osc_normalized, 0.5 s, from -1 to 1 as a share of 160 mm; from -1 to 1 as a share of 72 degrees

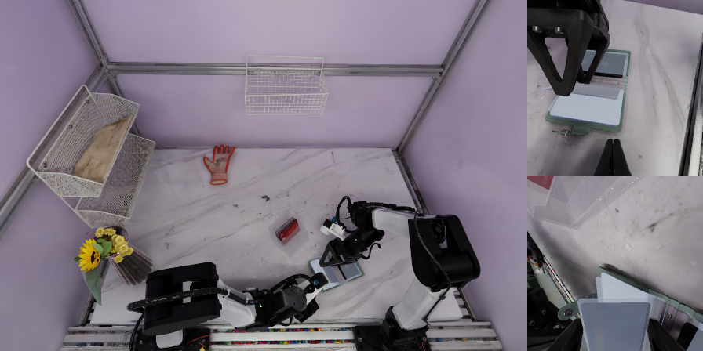R 212 -154 34, -26 66 -71, 24 -67 -71, 55. L 123 -100 48, 43 -74 -51, -87 -49 -2, 0. Camera -114 67 889, 63 -2 -78, -1 -100 1

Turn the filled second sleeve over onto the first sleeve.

[0.006, -0.011, 0.000, 0.009, 0.002, -0.007, -0.07, -0.006, -0.003, 0.000, 0.001, 0.001, -0.002, 1.00]
